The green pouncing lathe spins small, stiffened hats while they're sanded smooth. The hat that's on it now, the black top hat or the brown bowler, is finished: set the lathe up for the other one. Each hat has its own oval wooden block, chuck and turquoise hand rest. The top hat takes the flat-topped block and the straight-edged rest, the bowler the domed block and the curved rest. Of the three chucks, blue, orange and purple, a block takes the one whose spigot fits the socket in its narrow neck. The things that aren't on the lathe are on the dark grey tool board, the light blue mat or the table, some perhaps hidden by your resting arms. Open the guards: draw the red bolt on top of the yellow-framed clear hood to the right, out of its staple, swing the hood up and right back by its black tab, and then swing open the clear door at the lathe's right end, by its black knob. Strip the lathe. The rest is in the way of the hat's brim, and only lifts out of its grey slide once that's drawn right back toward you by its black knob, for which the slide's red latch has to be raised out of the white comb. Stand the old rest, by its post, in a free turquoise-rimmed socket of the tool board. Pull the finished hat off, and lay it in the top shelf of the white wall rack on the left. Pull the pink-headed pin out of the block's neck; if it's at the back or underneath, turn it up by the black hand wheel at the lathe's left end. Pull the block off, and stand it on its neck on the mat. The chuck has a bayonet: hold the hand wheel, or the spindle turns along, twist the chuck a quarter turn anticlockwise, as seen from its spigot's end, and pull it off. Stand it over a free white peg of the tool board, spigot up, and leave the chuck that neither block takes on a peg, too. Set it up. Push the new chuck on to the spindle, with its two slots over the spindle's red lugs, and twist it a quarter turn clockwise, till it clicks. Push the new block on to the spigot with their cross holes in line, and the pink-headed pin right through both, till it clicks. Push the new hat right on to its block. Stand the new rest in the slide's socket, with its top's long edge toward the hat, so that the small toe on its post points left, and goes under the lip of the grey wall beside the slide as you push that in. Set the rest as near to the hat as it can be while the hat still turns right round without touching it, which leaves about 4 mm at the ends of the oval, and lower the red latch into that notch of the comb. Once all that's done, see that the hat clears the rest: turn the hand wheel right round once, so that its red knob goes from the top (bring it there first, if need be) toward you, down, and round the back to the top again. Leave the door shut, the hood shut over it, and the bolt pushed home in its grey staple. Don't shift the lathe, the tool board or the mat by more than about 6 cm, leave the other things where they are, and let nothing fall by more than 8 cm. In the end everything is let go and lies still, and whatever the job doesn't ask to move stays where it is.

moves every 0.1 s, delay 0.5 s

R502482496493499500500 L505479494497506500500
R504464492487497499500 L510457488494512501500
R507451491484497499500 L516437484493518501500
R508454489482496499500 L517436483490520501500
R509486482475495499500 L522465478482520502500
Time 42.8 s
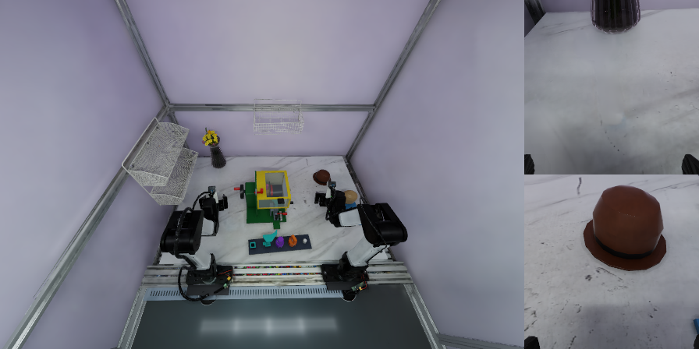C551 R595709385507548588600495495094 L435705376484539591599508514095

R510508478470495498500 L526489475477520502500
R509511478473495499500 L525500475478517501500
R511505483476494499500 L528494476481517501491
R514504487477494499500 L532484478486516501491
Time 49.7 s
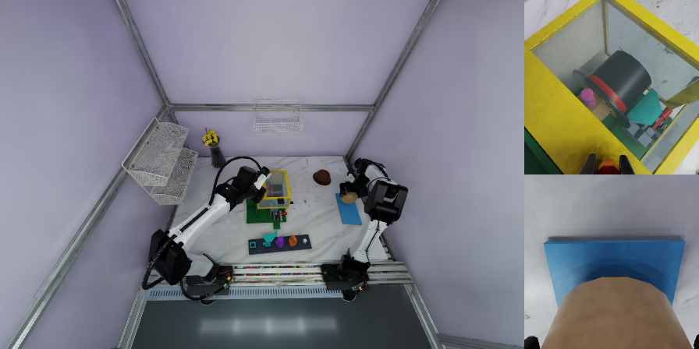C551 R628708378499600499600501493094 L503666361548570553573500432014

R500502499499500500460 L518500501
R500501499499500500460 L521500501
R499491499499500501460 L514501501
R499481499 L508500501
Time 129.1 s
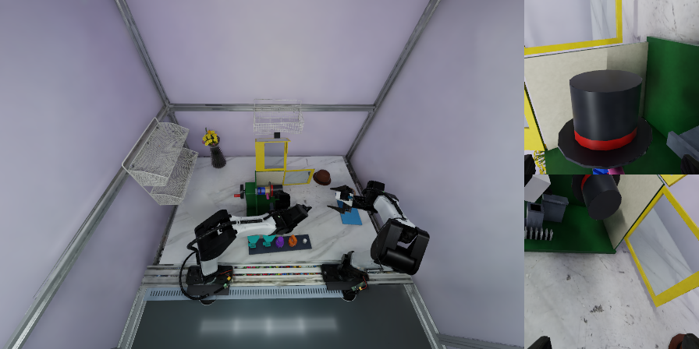C551 R584678358420542544524456586079 L523683359495542591499591458093

L498506514500500499500
L495512527500501498500
L496513525
L498518525499503498500
L503521525498504499500
L505523526497505499500
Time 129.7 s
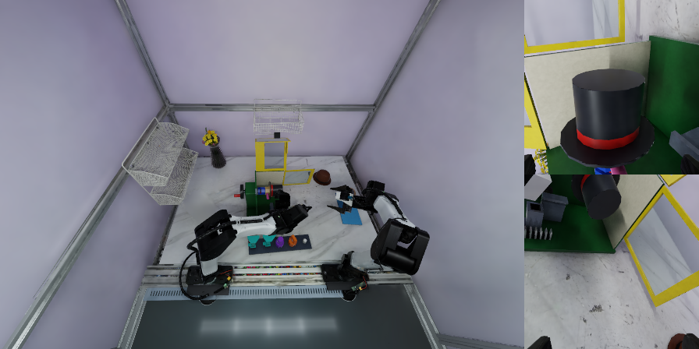C551 R584678358421542544524456586079 L523683360495541591500591459093

L503522527497504500500
L505514520498505499500
L509506514500505497500
L511501507500505496500
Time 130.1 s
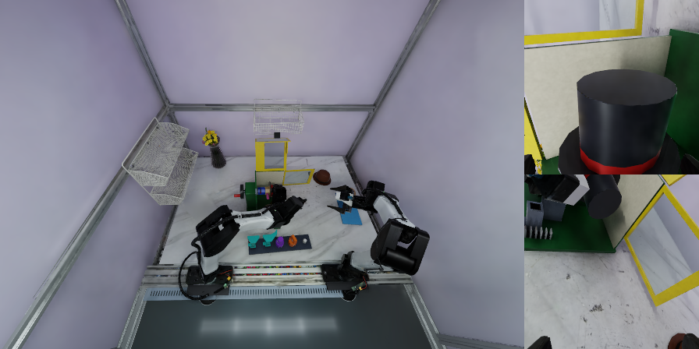C551 R584678358421542544524456586079 L521685370493540591503592460093

L510499503500504497500
L508500501499504498500
L507501500499503498500
L506502499499503498500
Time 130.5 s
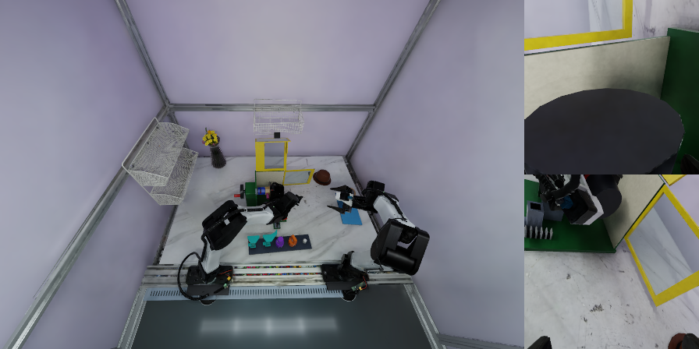C551 R584678358421542544524456586079 L519692378492542591500591458093

L506502499499503498500
L505502499499502498469
L503502499499502499469
L502502499499501500484
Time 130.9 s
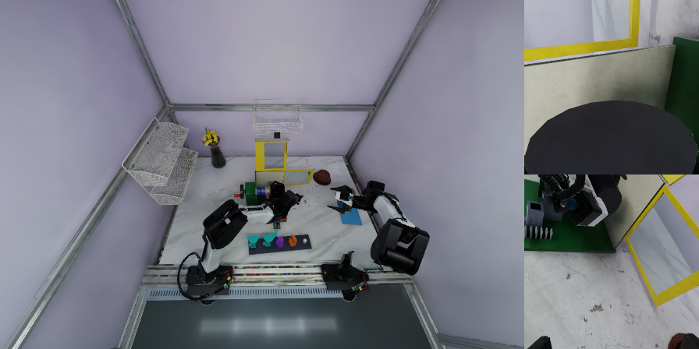C551 R584678358421542544524456586079 L520691379494541591501591459093

L501500499500500500491
L500500500500500500491
L500500500500500500491
hold
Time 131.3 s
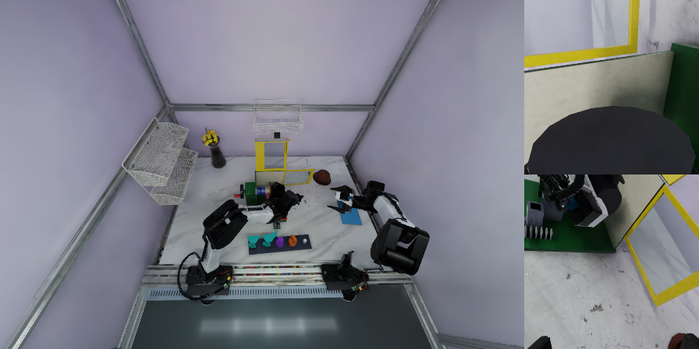C551 R584678358421542544524456586079 L521692379496542591501591458072

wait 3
L506500500
L511501500
L520501501
L527503502
L531503502
L527502502
L521502501
L512502500
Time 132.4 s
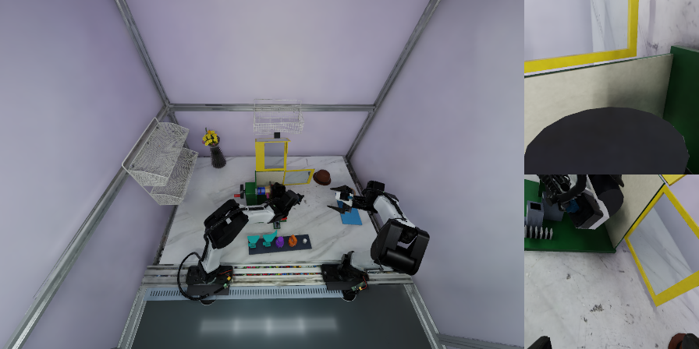C551 R584678358421542544524456586079 L523692380495542591500591458072

L509502499
L508502499
L508502500
L509503500
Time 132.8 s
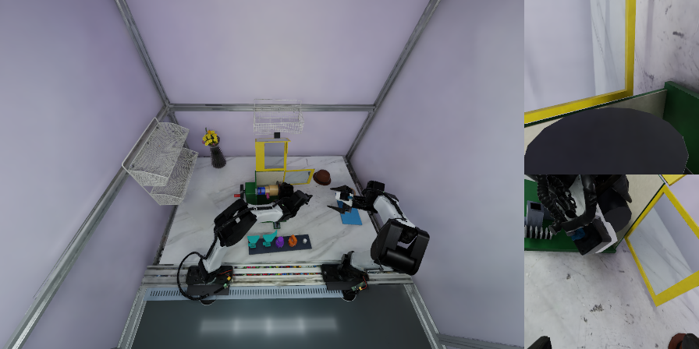C551 R584678358421542544524456586079 L534692380498542591501591458072

L507502499
L507501498
L508500497
L505500496
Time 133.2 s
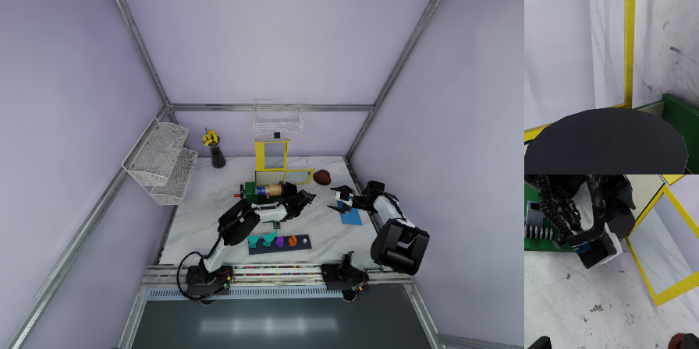C551 R584678358421542544524456586079 L537693381497542591501591458072

L502500496
L499501496
L498500497
L498500497
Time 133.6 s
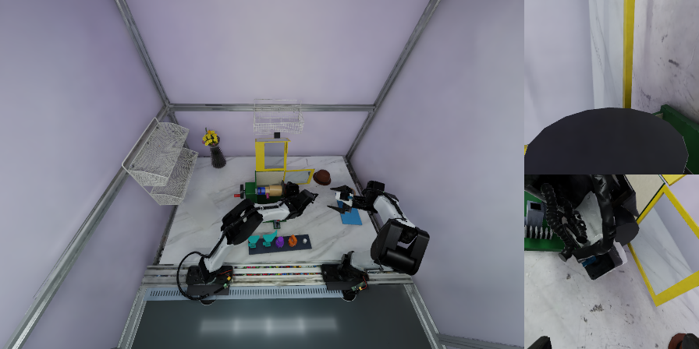C551 R584678358421542544524456586079 L540693382498542591502591458072

L498499497
L498499498
hold
hold
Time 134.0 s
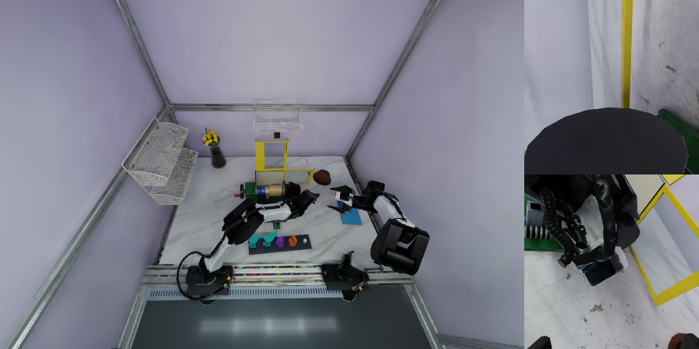C551 R584678358421542544524456586079 L541693382498543590502590457072

hold
hold
hold
hold
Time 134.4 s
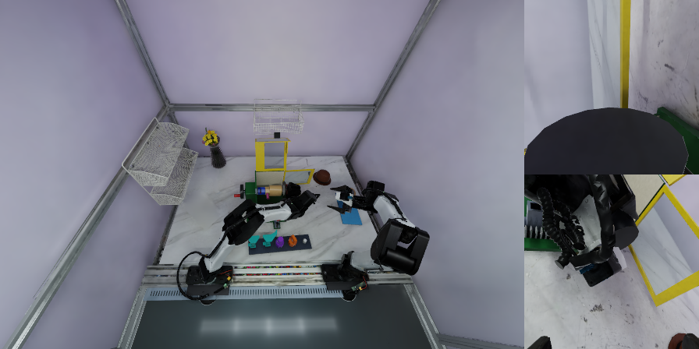C551 R584678358421542544524456586079 L541693381497542591501591458072

L503486494501498497490
L504473488503495493490
L506460483505493490490
L504466485504494492490
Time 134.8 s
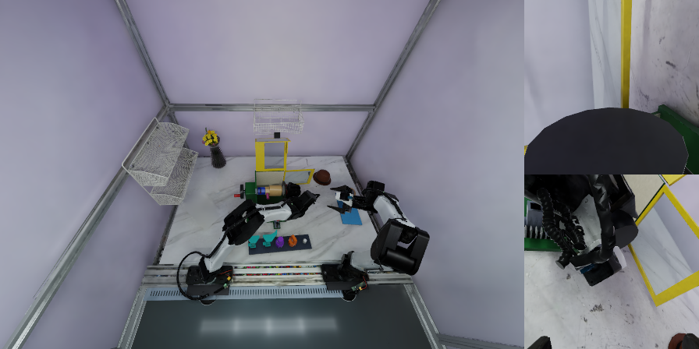C551 R584678358421542544524456586079 L540693381496542591501591458072

L498460485505493491490
L493453485506491490490
L491447485506490488490
L486438482508490485490
L479436481509489483490
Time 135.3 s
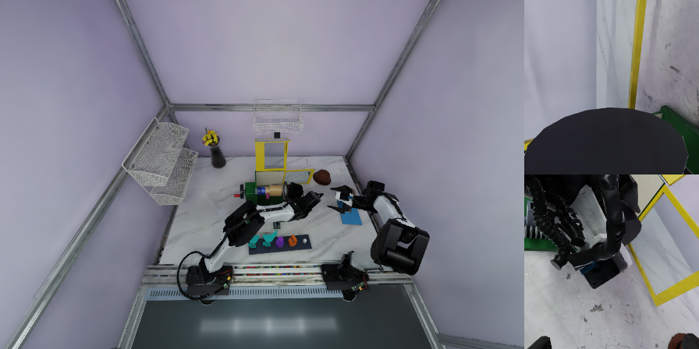C551 R584678358421542544524456586079 L544688377494540592508592461072

L474442483508489485490
L468447486508488485490
L463452486508488485490
L459454485509487485490
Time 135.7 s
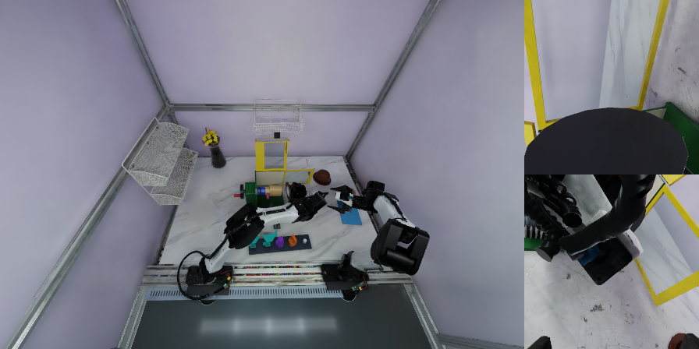C551 R584678358421542544524456586079 L545680373491537593518592465072

L455455484509487485490
L453460484509488486490
L451464485508488487490
L450467486507488487490
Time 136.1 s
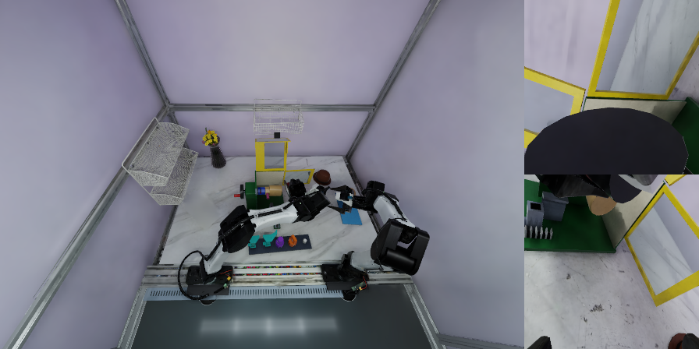C551 R584678358421542544524456586079 L539666368486532594534591474072

L449467488507488487490
L447469489507488488490
L446471491507489489490
L444473494507489490490
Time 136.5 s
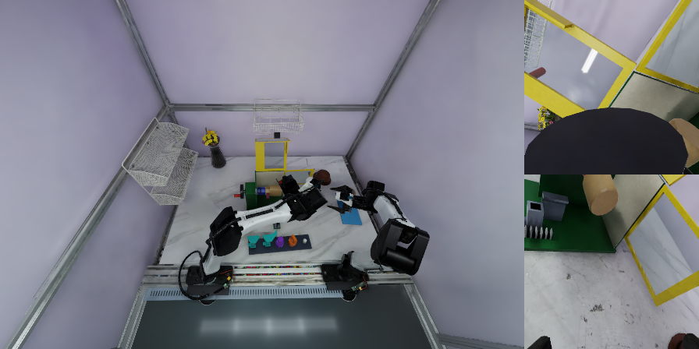C551 R584678358421542544524456586079 L528655365479527594550586487072

L443474496506489491490
R493501503503498501500 L443475498506490492490
R486503506506496501500 L444477498506491492490
R480504509508494502500 L444479499506491493490
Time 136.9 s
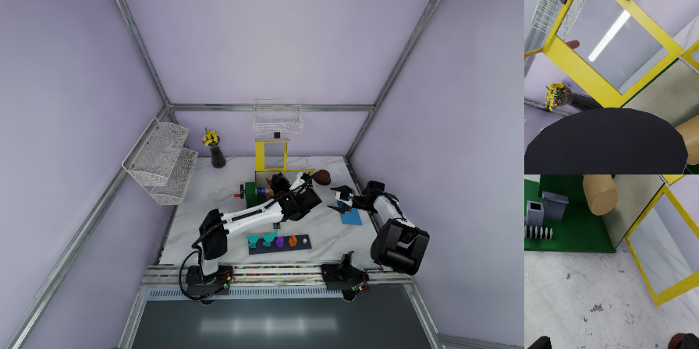C551 R584678358421542544524456586079 L517646361474524594563578497072

R478501512510493503500 L446478501506492492490
R479498514512494503500 L448478503506492492490
R479498515512494504500 L449480503505493493490
R486497512509496504500 L464485502503496495490
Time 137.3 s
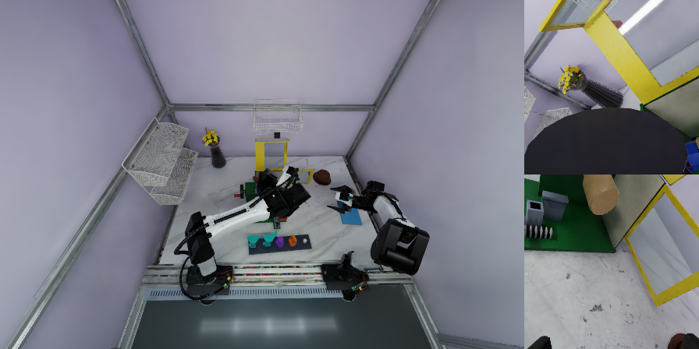C551 R583680358420542543523455586079 L502639361468522592570571507072

R486496513510496504500 L466487502503497495490
R484498513510495504500 L465489503502497494490
R478501512510493504500 L457488504502497493490
R484500511507495504500 L467489502502498494490
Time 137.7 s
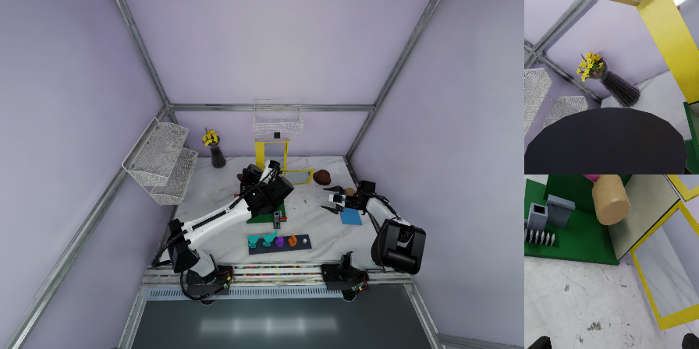C551 R575682360417538540517448584079 L486633362461520590575564519072

R485499512508495503500 L468488501503499494490
R484499513509495504500 L468489502502499494490
R479502512510493504500 L460490504502498493490
R484502510507495503500 L470491502502500494490
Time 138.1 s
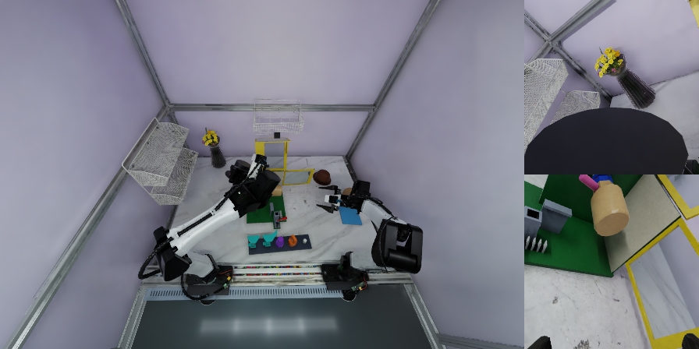C551 R570682362414533538513441580079 L475629364455519587576559527072

R485500511508495503505 L471490501503501494490
R483498512510494503505 L470490503503501494490
R479502512510493504500 L461488504503499493490
R484502509508494503500 L472490502502500495490
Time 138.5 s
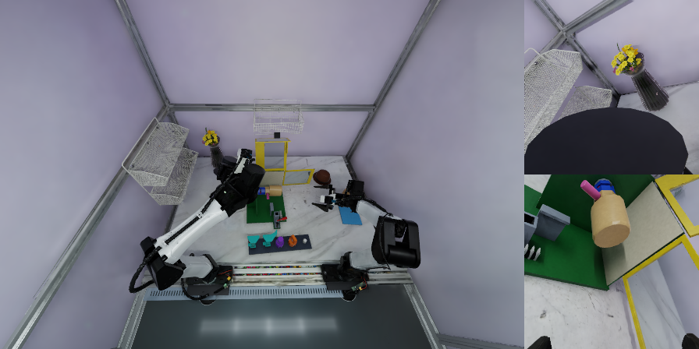C551 R565684365411529536510436576079 L463625365451519585578552533072

R485500509508495503500 L474489502503501494490
R484498510510495503500 L471486504504501493490
R480501511510493503500 L461481505506499491490
R483502509508494503500 L469479502507500492490
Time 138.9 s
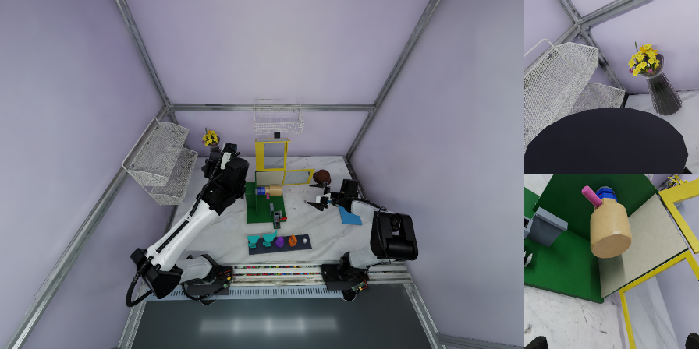C551 R559685367409525533507431572084 L452621366447519583579546540072

R483501510509494503500 L473479503508501491490
R482498511511494503500 L471481505508501491490
R478499513512493503500 L463481507509499489490
R484496512510495502500 L475486506508501492490
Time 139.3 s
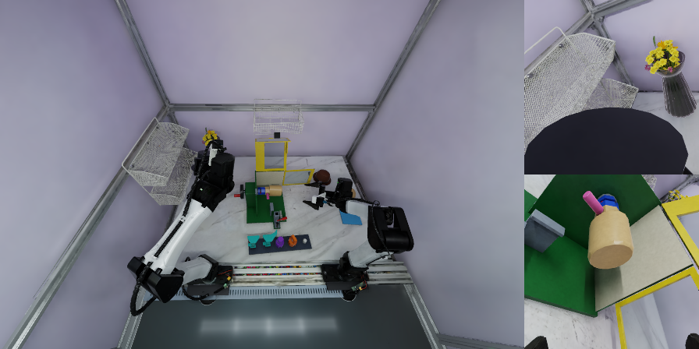C551 R554686370407521529504426567084 L440621368443522579579542545072

R483494514511495503500 L479490511507502491490
R482494514512494503500 L476492514507501490490
R478498514512493503500 L469490516508498489490
R477500514513493503500 L465491516509497488490
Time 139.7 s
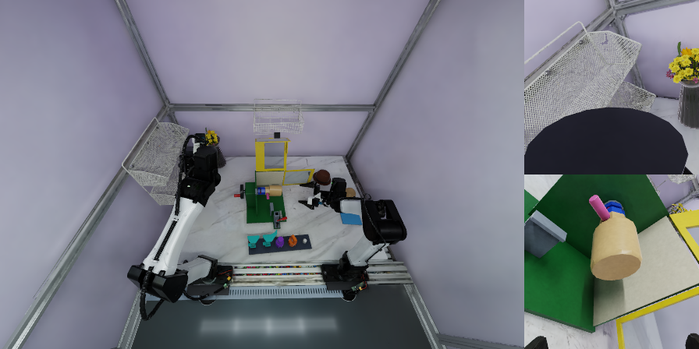C551 R549689371405518525501422563084 L427616369439522576578533552072

R477499514514493503500 L467493517509498488490
R477498514514493503500 L467494517509497488490
R484497511511495503500 L467498518508498488490
R491495508508497502500 L467502518506498488490
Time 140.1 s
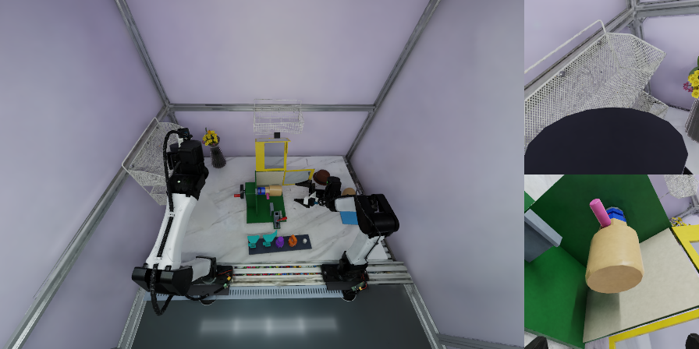C551 R543690373403515520499417556084 L417614373437524574577524559072

R497496505505499502500 L472504514505499490490
R498496505503499501500 L474510514502500491490
R498497505 L475515514499502491490
R498498505 L479512512499502493490
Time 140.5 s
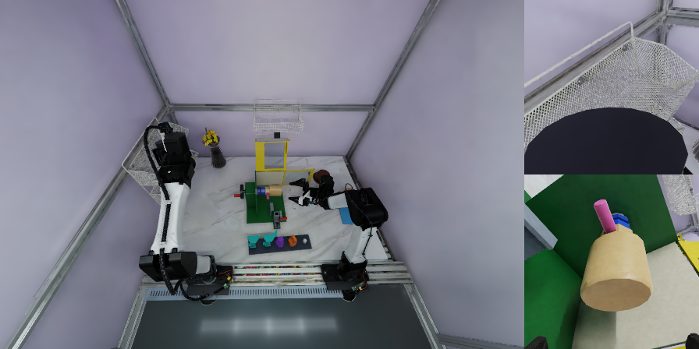C551 R537691376402511515497412548084 L404614378433526569574511567072

R498500504 L482516512498502493490
R499502502 L487517510497503494490
L489513508498503495490
L492512506498502495490
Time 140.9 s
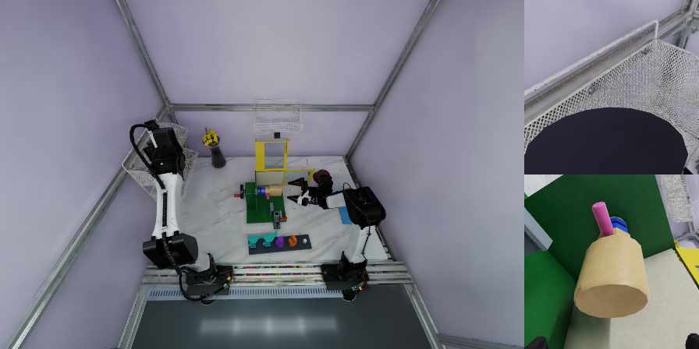C551 R536690377402510514498411545084 L393618383432532566570504571072

L496510505499502496490
L498508504499503496490
L498507503499502496490
L498506502499502497490
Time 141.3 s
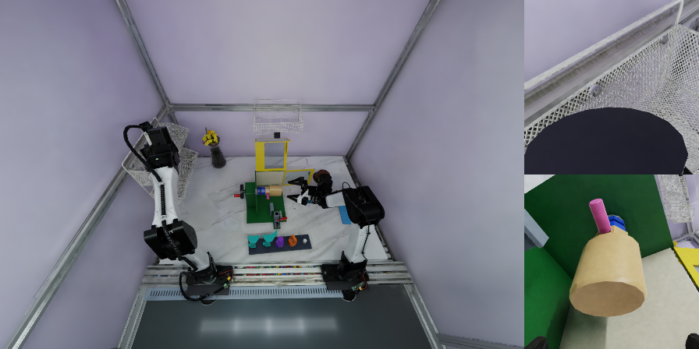C551 R536690378401510514498410544084 L386625386433540563569503572072

L499503502500502498490
L499503501501502498490
L499504501501502499490
L498506501
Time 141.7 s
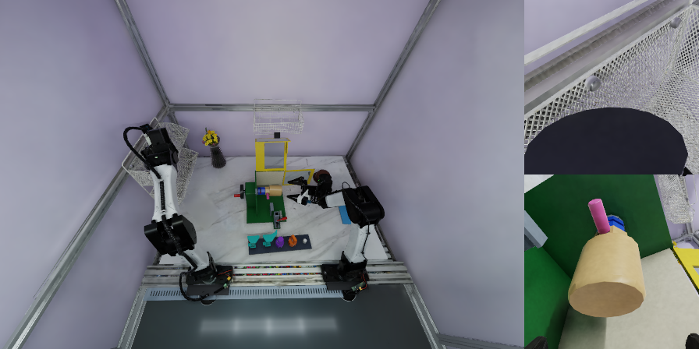C551 R536690378401509514498410544084 L385630388435545561569503572072

L498507501
L498505501
L498501501502502499490
L499498502503503499490
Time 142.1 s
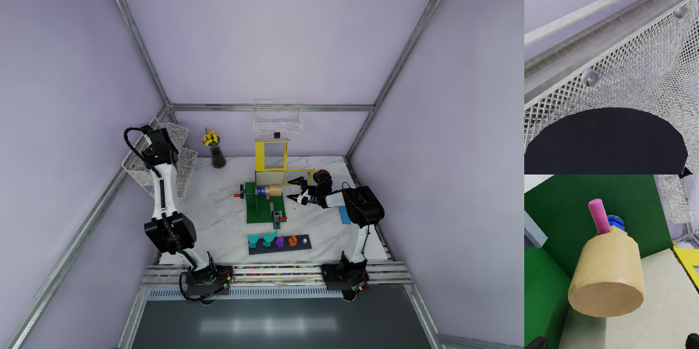C551 R536690378401509514498410544084 L384631388435546560569503572072

L499498502503503500490
L499498502503503500523
L500498501502502500523
L501497500502502500516
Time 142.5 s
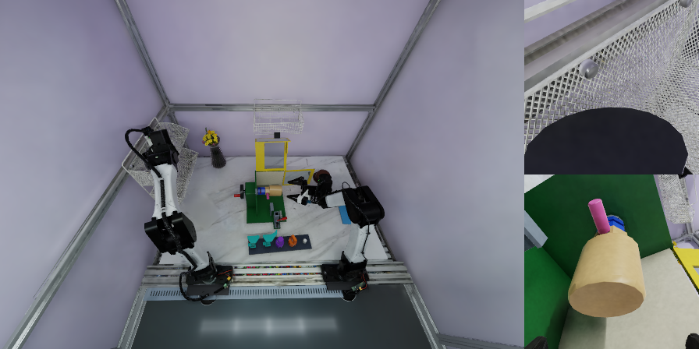C551 R536690378401509514498410544084 L384633388435548559569503572072

L501496499
L501497497
L501497496
L501496497
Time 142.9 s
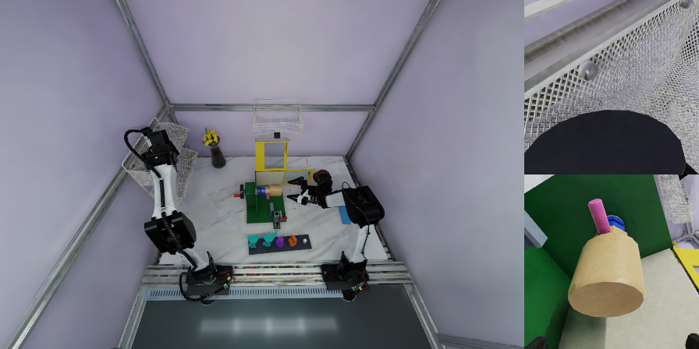C551 R536690378401509514498410544084 L384634389436547561570501572093

L501496497
L500498498
L500499499
hold
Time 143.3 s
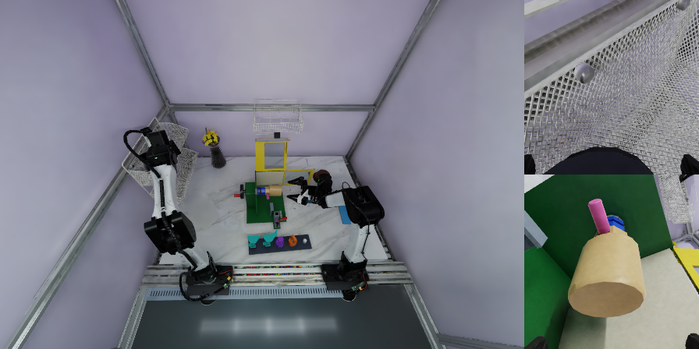C551 R536690378401509514498410544084 L384634389437547562571500571093

hold
hold
R497501500505500500500 L507489493501500502500
R494503500509500501500 L515478486502501503500
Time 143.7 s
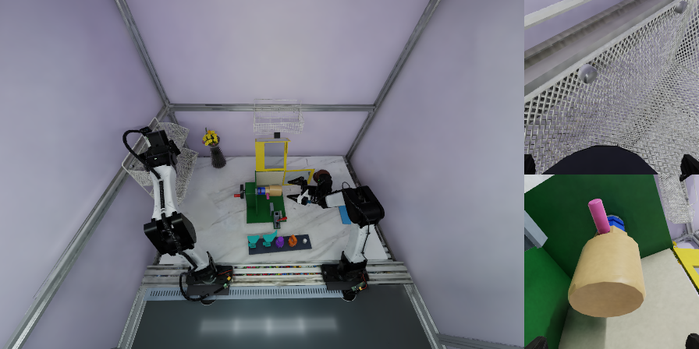C551 R536690378401509514498410544084 L384633389437546563571500571093

R492504500513500501500 L522468480504502505500
R494503500512501500500 L517475483503501504500
R494501501513502500500 L523483484500502503493
R492501501515503500500 L527493485497502502493
R490504500516503500500 L532496485495503501500
R487505499513503500500 L537498481495503500486
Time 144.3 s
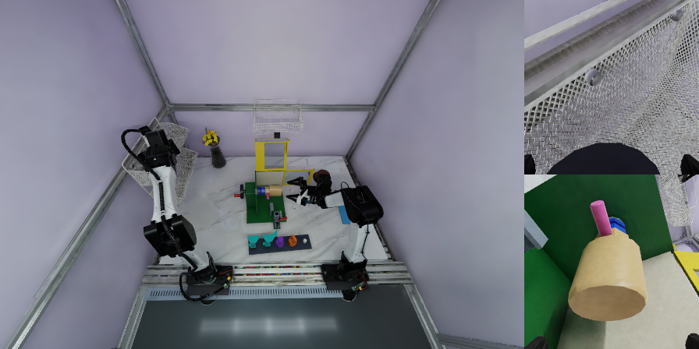C551 R534691377401508513498408540084 L386627386437543565571499570093

R486503500511503500500 L538499479494502499486
R485501500509503500500 L539502478494502499493
R483501501507503500500 L540507480493502498486
R482500503506504500500 L539509480493501498486
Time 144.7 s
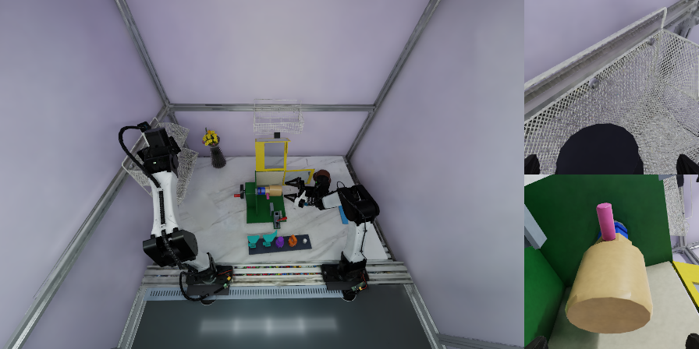C551 R531691377401506513498404529084 L395619381438538569574499567088

R481499504505504500500 L537511481493501497493
R486498506504504500500 L537514483493501498500
R491498506504504500500 L536516483493500498500
R494499507503504500500 L538517484493500498500
